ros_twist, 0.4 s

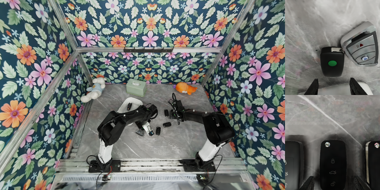R 370 -208 17, 48 0 -88, 1 -100 1, 54. L 272 71 42, 16 14 -98, -60 80 2, 48. Camera -122 67 896, 63 -1 -78, -1 -100 0

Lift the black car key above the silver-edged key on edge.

right_twist: {linear: {x: 0.000, y: 0.001, z: 0.000}, angular: {x: 0.00, y: 0.00, z: 0.00}}
right_gripper: {position: 0.055}
left_twist: {linear: {x: -0.007, y: 0.009, z: -0.033}, angular: {x: 0.02, y: 0.02, z: 0.00}}
left_gripper: {position: 0.047}
